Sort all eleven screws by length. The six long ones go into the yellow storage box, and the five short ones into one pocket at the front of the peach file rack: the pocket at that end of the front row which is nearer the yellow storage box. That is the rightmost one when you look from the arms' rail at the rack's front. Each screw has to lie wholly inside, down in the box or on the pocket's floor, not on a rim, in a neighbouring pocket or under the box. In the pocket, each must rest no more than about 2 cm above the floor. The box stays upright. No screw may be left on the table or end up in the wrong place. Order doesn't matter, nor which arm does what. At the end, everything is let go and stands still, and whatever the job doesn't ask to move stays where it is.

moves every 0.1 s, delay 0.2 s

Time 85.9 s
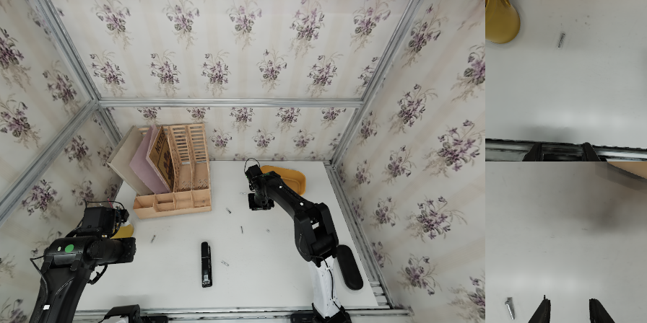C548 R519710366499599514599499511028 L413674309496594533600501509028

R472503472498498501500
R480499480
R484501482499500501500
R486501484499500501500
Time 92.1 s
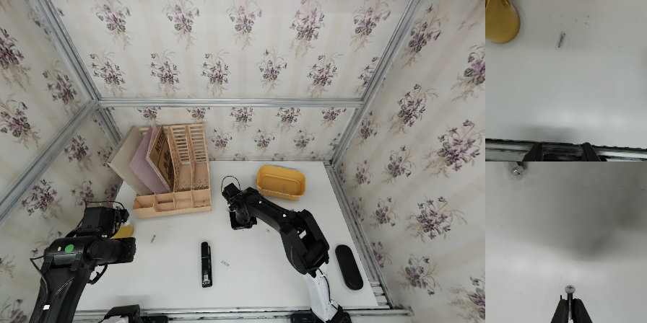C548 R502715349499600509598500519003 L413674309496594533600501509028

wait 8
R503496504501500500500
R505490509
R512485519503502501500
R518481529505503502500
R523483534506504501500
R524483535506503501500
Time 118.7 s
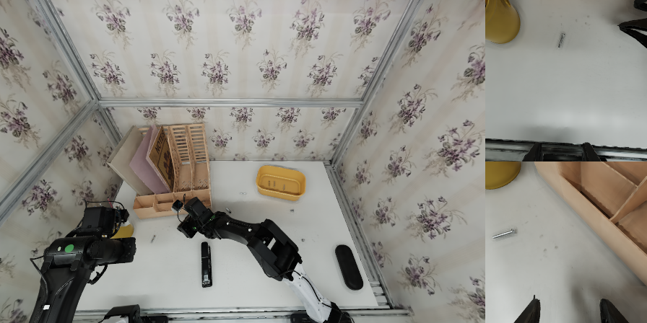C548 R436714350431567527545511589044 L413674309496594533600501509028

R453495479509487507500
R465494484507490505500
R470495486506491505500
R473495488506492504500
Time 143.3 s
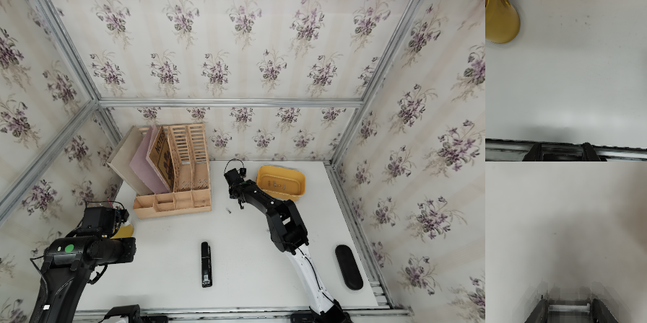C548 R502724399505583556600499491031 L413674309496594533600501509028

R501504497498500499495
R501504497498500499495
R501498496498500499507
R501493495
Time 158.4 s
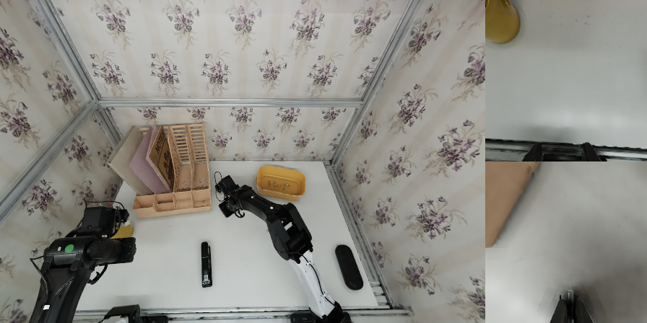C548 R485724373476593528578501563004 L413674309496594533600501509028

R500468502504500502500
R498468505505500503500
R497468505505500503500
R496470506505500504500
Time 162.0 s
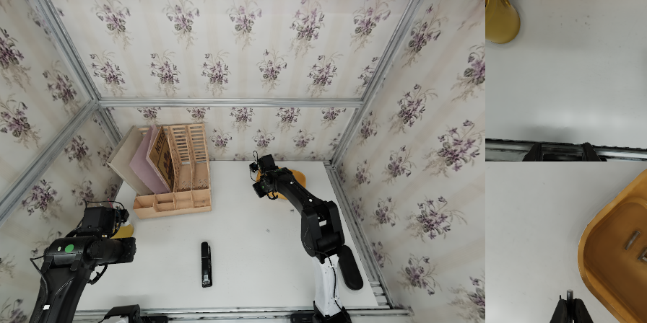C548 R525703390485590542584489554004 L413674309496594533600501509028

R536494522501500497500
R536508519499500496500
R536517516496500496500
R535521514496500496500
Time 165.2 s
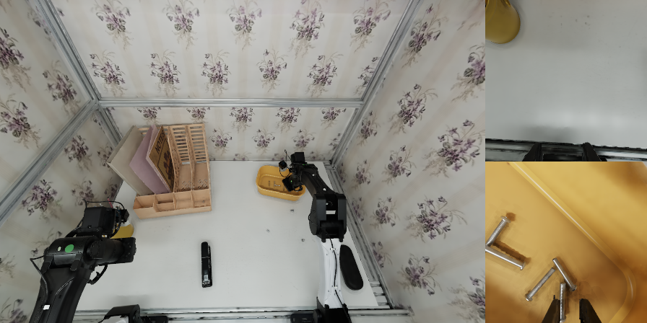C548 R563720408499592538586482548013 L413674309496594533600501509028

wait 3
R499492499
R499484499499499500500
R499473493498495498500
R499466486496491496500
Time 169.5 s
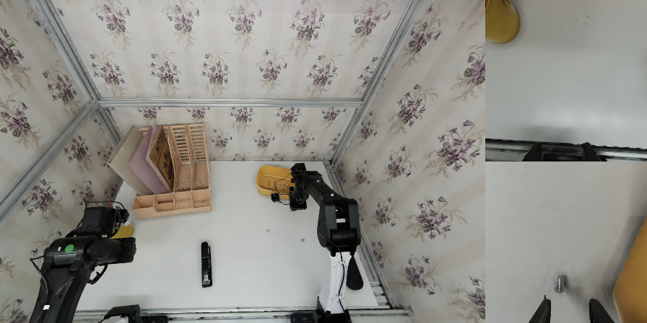C548 R562719375500599510504490599028 L413674309496594533600501509028

R499501498
hold
hold
hold
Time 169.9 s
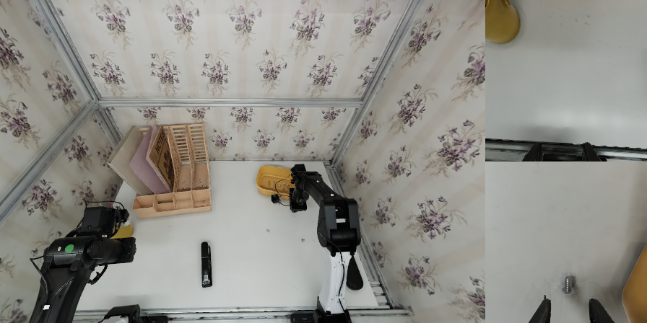C548 R562719374501600508504492600028 L413674309496594533600501509028

R500505501
R501510500
R501513501
R501513503
R500511506
R500508506
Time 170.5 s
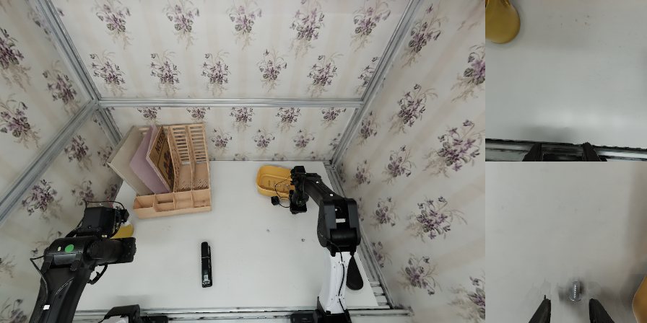C548 R562722373501600507504493600028 L413674309496594533600501509028

R500505506502500500495
R500504505502500500495
R501503505502500500494
R501503505502500500494
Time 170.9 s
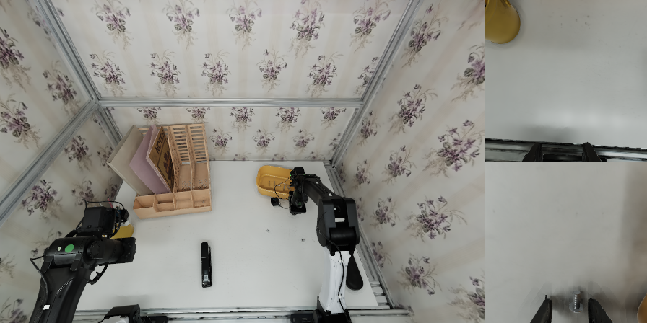C548 R562724373501600507504493600025 L413674309496594533600501509028

R501502504501500500494
R501502504501500500494
R501502503501500500494
R500500503501500500495
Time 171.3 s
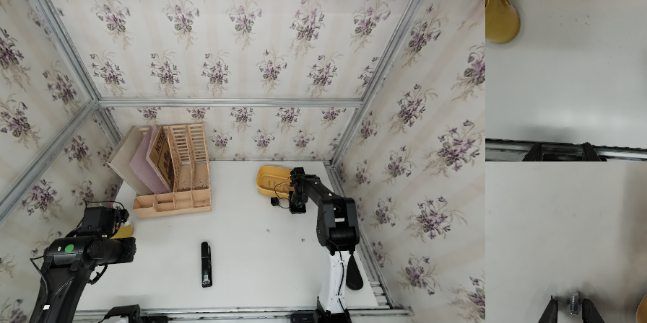C548 R562724373501600507503493600016 L413674309496594533600501509028

R500500503501500500495
R500500502501500500495
R500500502501500500495
R500500502501500500495
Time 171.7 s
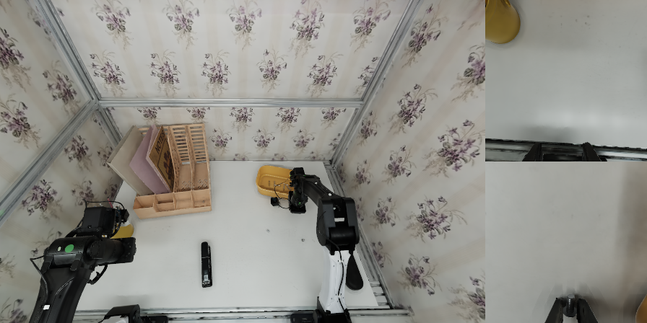C548 R562724374501600508503492600009 L413674309496594533600501509028

R500500500500500500495
R500494499500500500507
R500489499
R500476498
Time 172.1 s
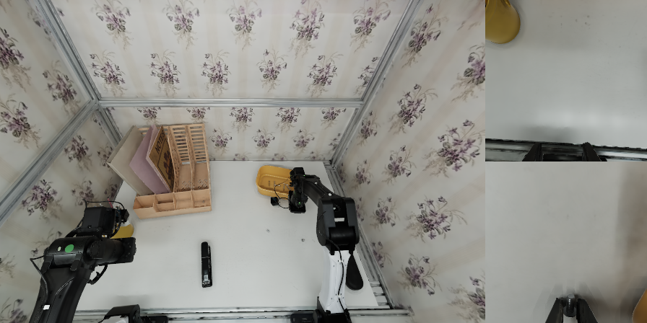C548 R562724374501600509503491600009 L413674309496594533600501509028

R501463498
R500465499
R500471499
R500478497
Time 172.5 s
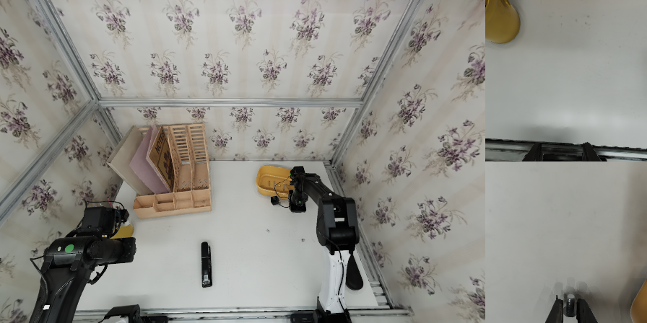C548 R562722374501600507503493600009 L413674309496594533600501509028

R500480498
R501480500
R501480501
R500482502
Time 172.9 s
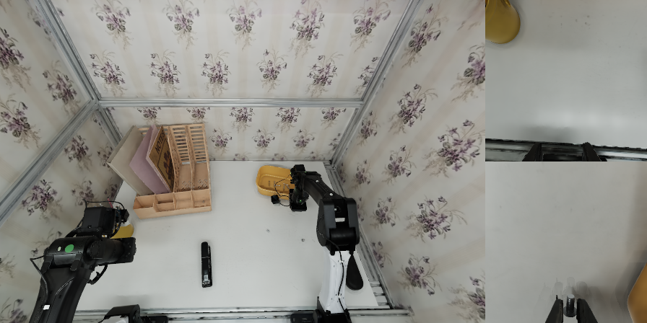C548 R562720373501600506503494600009 L413674309496594533600501509028

R500487502
R500495501
hold
R500503499
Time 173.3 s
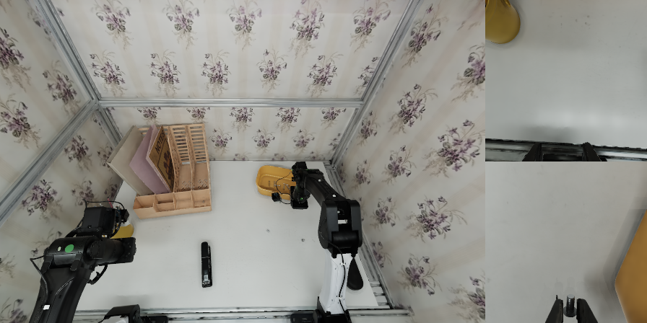C548 R562715374501600509503491600009 L413674309496594533600501509028

R500503500
R500502500
R500502500
R500502500
R500502500
R500502500
R500502500
R500502500
R494496499501502502500
R488491498502504503500
R474487496504509505500
R461483494507513508500
R452481493509516511500
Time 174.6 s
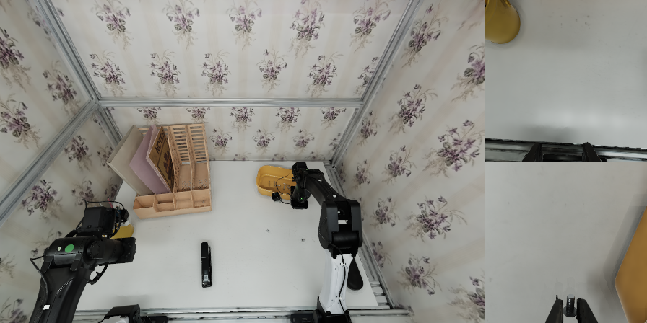C548 R561714374501600509505491599009 L413674309496594533600501509028

R450482495510518513500
R452484499510519514500
R452486500510520514500
R451486501509520515500
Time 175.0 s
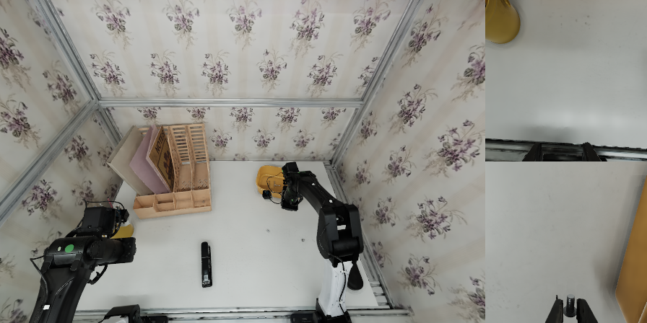C548 R548710371495599516517485597009 L413674309496594533600501509028

R450485501510520516500
R451483503510520516500
R451483502509520517500
R451482503509520518500
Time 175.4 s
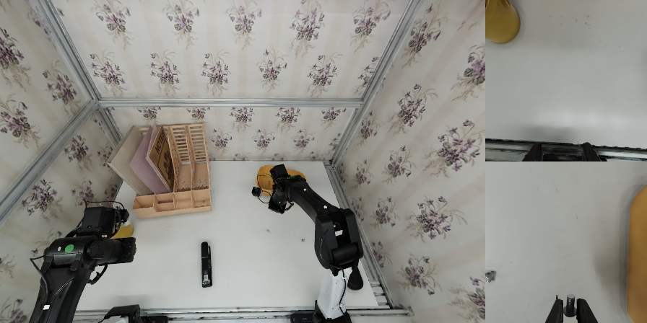C548 R534707369488596524534481592009 L413674309496594533600501509028

R451483502509520518500
R451483502508519518500
R451481504509519519500
R452481504509519519500
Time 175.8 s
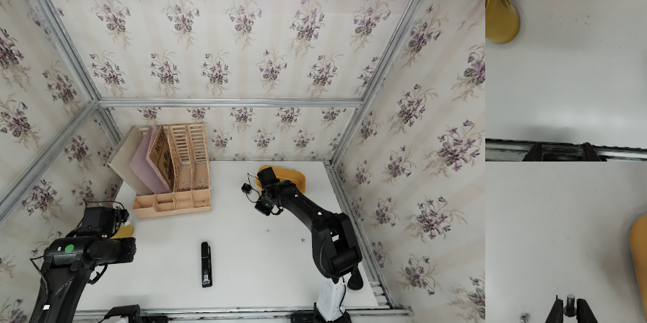C548 R520704368481593532551481584009 L413674309496594533600501509028

R453480504509520519500
R453479505509519520500
R453478506509519520500
R454478506508519521500
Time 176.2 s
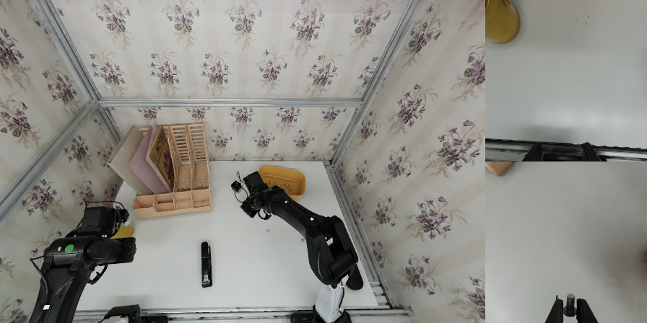C548 R505701366473588540565486575009 L413674309496594533600501509028

R454478506508519521500
R453479507507518521500
R452480508507518522500
R451481509507517522500
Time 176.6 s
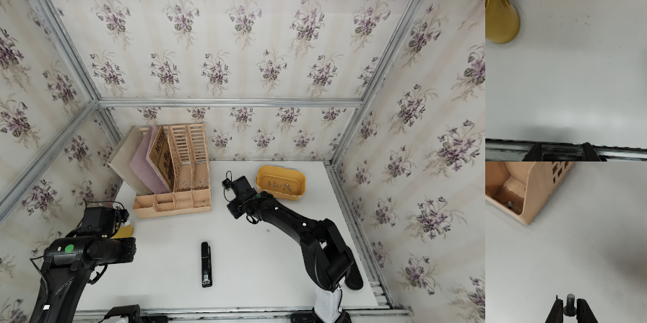C548 R491697365466581548577494564009 L413674309496594533600501509028

R452482510507517522500
R464484511506513518500
R468484512506512517500
R472484512506511515500
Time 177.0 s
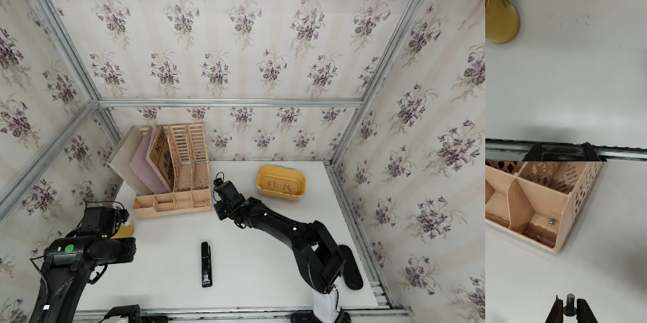C548 R478695363461574555584505554009 L413674309496594533600501509028

R472485512506510515500
R472486508505508513500
R478488508505507511500
R481490509505507510500
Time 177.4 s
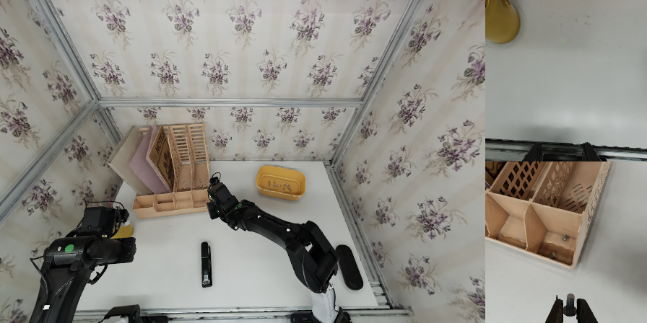C548 R472693364458569559587512547009 L413674309496594533600501509028

R483492509505506510500
R483494508505505509500
R482494507505505509500
R482494507505505509500
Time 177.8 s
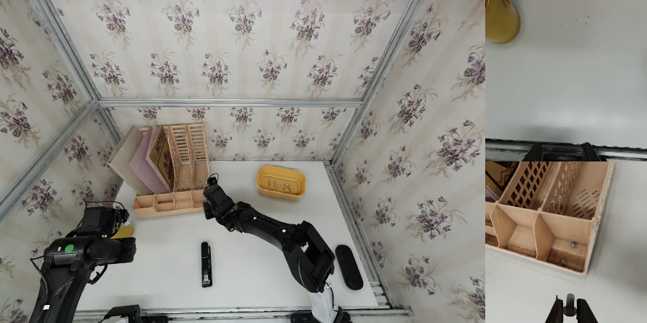C548 R468692364457566561588517544009 L413674309496594533600501509028

R483493507505505509500
R485492507505504508500
R488491508505503507500
R490490508504503506500
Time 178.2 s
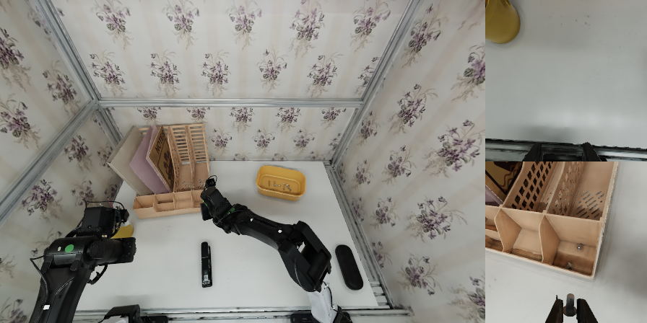C548 R465694364457565563589519542009 L413674309496594533600501509028

R491491508504502506500
R491492507504502505500
R492493506504502505500
R493494506504502504500
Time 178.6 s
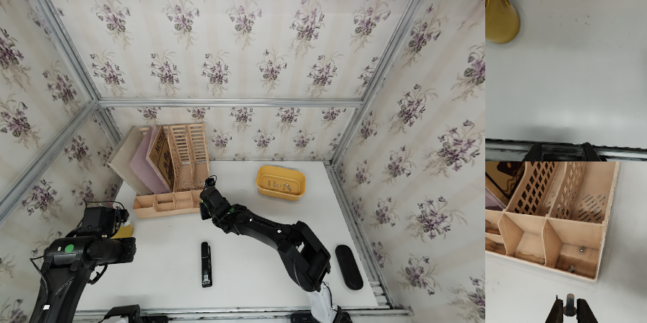C548 R464693364456564563589521541009 L413674309496594533600501509028

R495494504503501503500
R496495502
R498497501
hold
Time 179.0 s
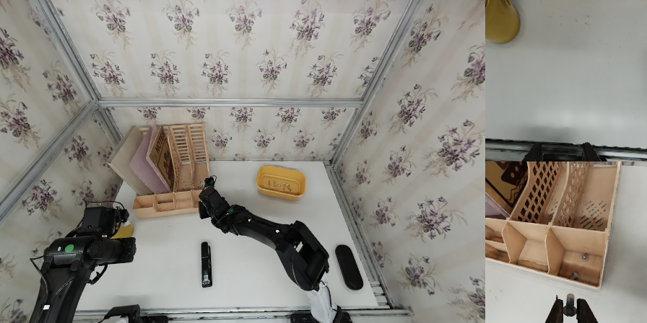C548 R463692366455560566589522540009 L413674309496594533600501509028

hold
R501502499
R501502499
R501502499
R501502499
R501502499
R501502499
R501502499
R501502499
R498509504497500497500
R495517509494501495500
R490527516491501491500
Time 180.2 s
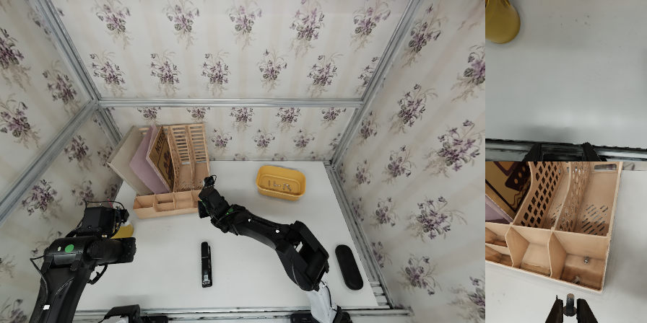C548 R462691366454559566589523540009 L413674309496594533600501509028

R491535519488501488500
R492540519486502487500
R496541516486502487500
R503533509488501489500
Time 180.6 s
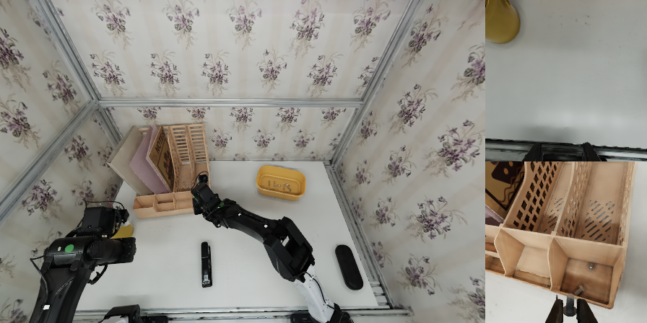C548 R456697372459566563590519539009 L413674309496594533600501509028

R507530507489501491500
R506525506491501493500
R502521509493501495500
R503521507494501496500
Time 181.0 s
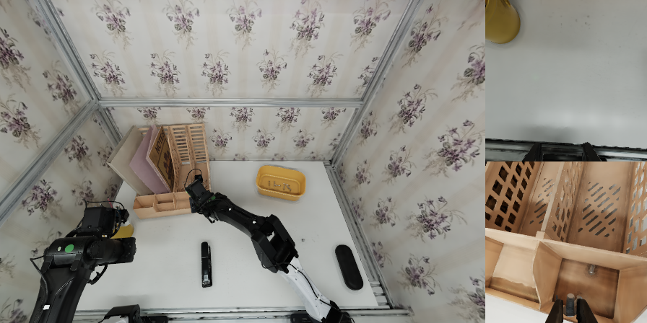C548 R453706376466575557592514537009 L413674309496594533600501509028

R505517503495500496500
R506513503496500497500
R504510505497500499500
R503509507
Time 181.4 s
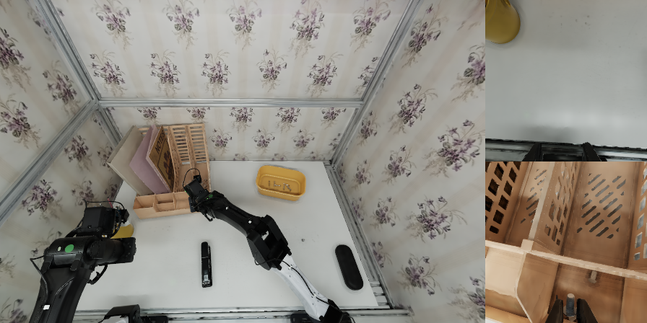C548 R452712378469578555593512536009 L413674309496594533600501509028

R503511507
R503512507497500499500
R502510506
R503508504497500499514
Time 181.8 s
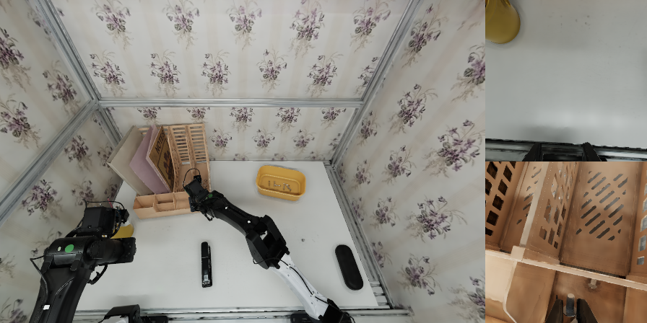C548 R452713380469578555593512535009 L413674309496594533600501509028

R505506502
R506505501
R505504501498500499494
R505504501498500499495
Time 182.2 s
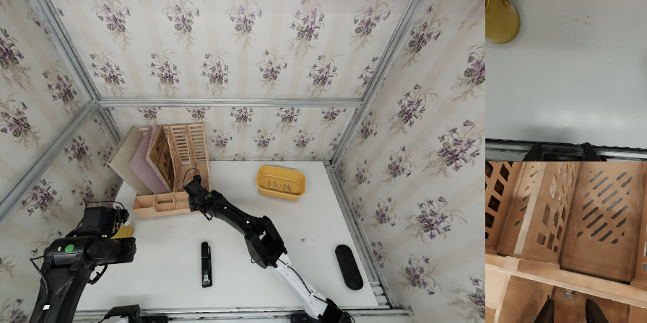C548 R451715381469578554593512535022 L413674309496594533600501509028

R506504501498500499494
R505504501
R503503501
R502502500
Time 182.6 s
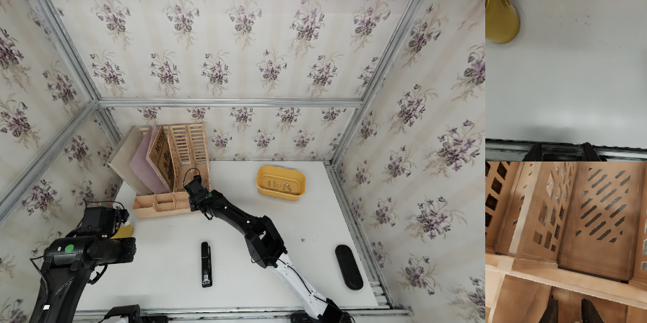C548 R452715381469579554593512535015 L413674309496594533600501509028

R500502499
hold
hold
hold
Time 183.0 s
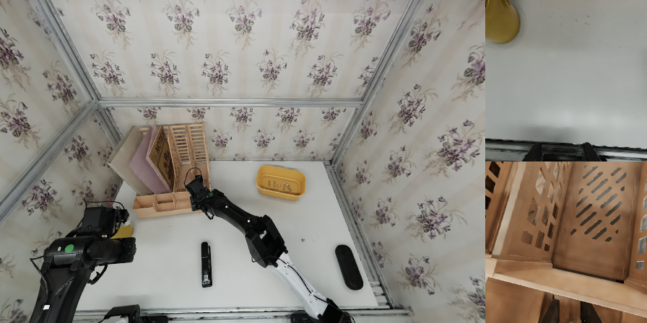C548 R453716381470579553593512535015 L413674309496594533600501509028

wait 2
R502494495
R504488491
R510481483500498498500
R514469478500498497500
R521465471498495495500
R523464468498494494500
R528468468497492493514
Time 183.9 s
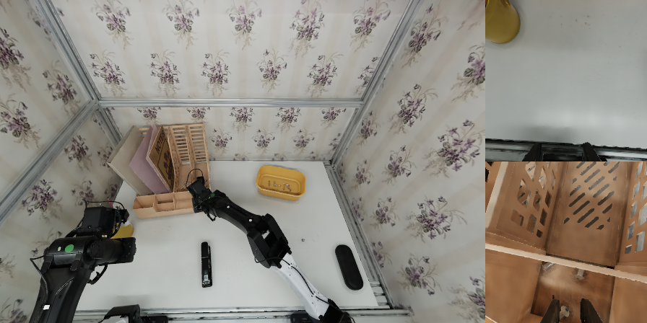C548 R456715378472581551593510535015 L413674309496594533600501509028

R532474470496491493514
R536482474496490493508
R540487478495490493500
R544490482495491493500
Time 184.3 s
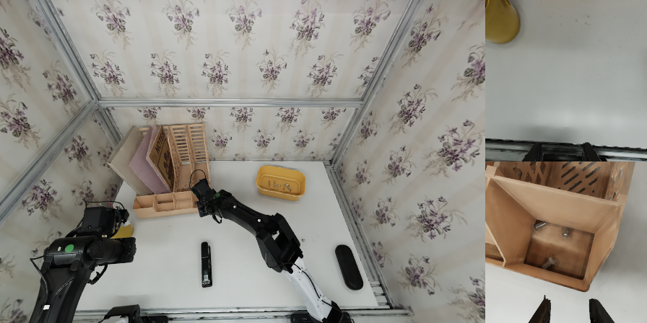C548 R465709369475586545591505541028 L413674309496594533600501509028

R545490486496491494500
R545491485496490494500
R543491484495489494500
R541491484495489495500
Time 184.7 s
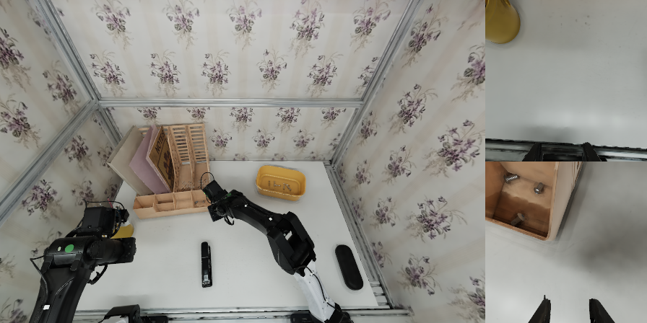C548 R478711364480591537588500548028 L413674309496594533600501509028

R542493483495489495500
R543494482494489495500
R543495481494488494500
R543495482494488495500
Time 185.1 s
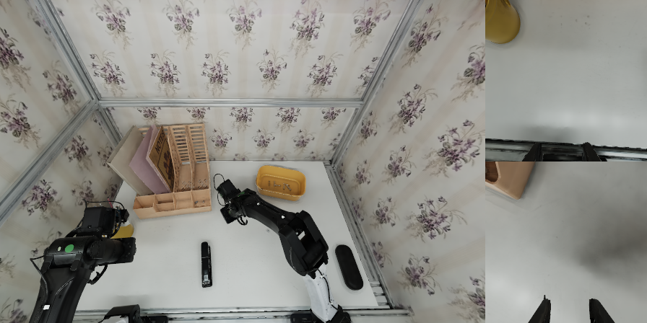C548 R492712360483594530583497556028 L413674309496594533600501509028

R543497480493488495500
R544497480493488495500
R543498480493488495500
R543499479492487495500
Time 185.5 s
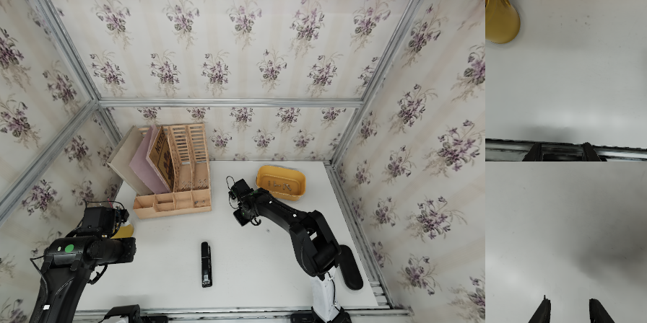C548 R505713357487597522578496563028 L413674309496594533600501509028

R541499479493488496500
R529497482494490497500
R525497482495491498500
R521496484496492499500
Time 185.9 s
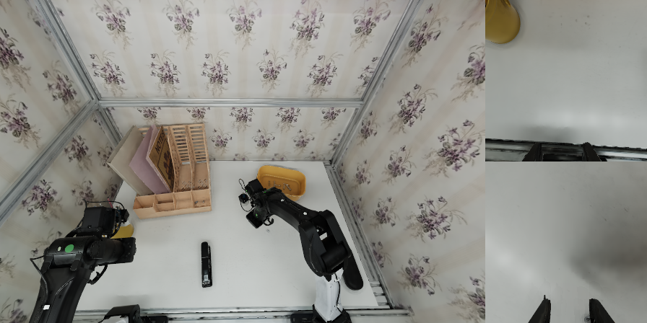C548 R519716354491599514571497570028 L413674309496594533600501509028

R521497483496492499500
R519496485496494499500
R514495487497495500500
R510497487497496500500
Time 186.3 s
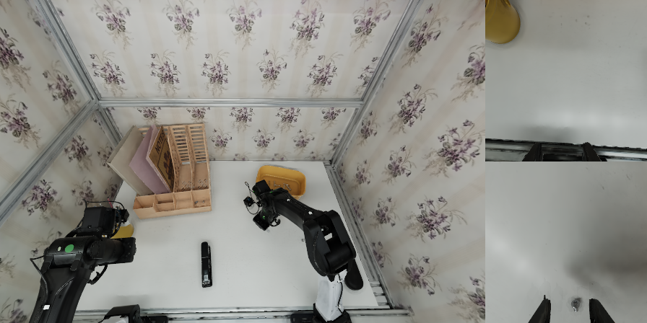C548 R525717352492599510566498575028 L413674309496594533600501509028

R508498487497497501500
R508500488497498501500
R508500489498498501500
R507501489
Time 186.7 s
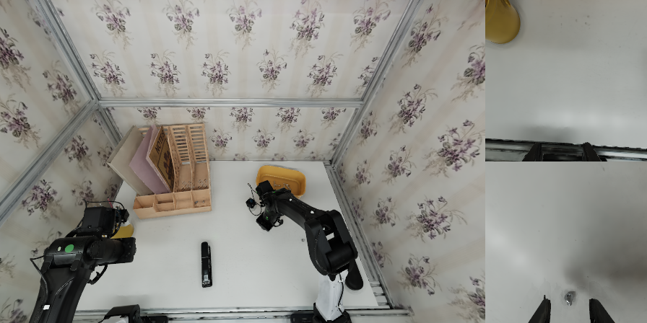C548 R528718351493599507564499577028 L413674309496594533600501509028

R506501491498498501500
R504499492
R503496494
R502496493
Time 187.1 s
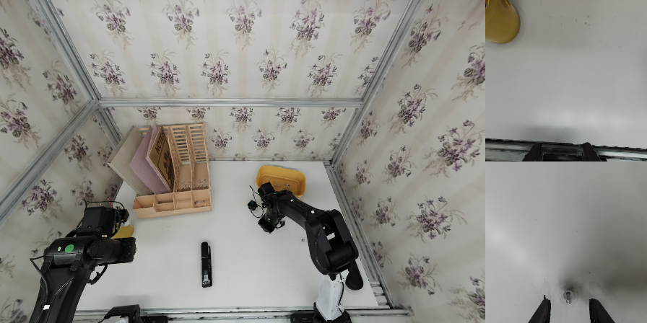C548 R530720350494600506563499578028 L413674309496594533600501509028

R501496493
R501496493
R501496493
R502496493
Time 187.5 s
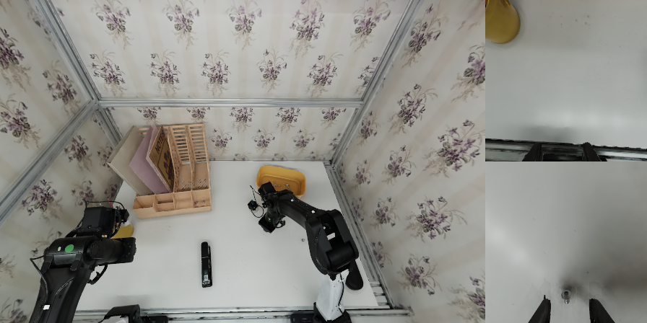C548 R530720350494600506562500578028 L413674309496594533600501509028

R501496495
R501496497
R500498498
R501500497
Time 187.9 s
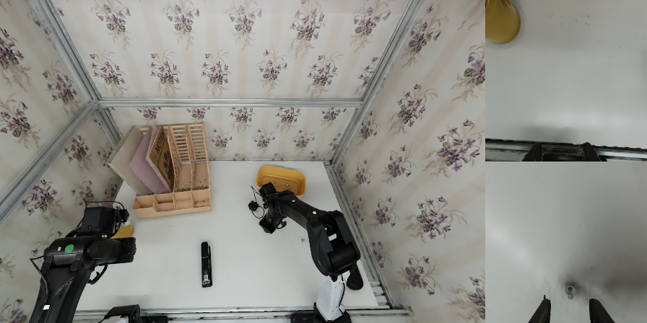C548 R530720349492600505562501578028 L413674309496594533600501509028

R501501498
hold
hold
hold
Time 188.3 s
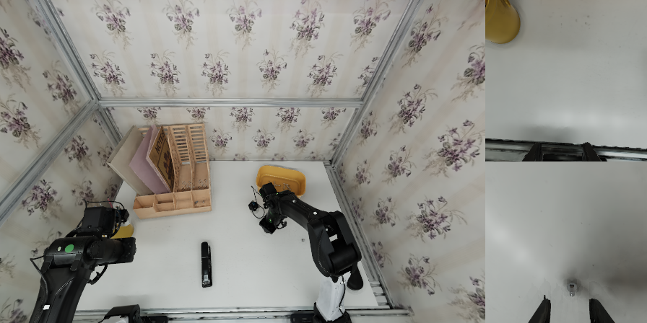C548 R530719349492600505562501578028 L413674309496594533600501509028

hold
R500505502
R500511503
R500514503
R500516503
R499516503
R499516503
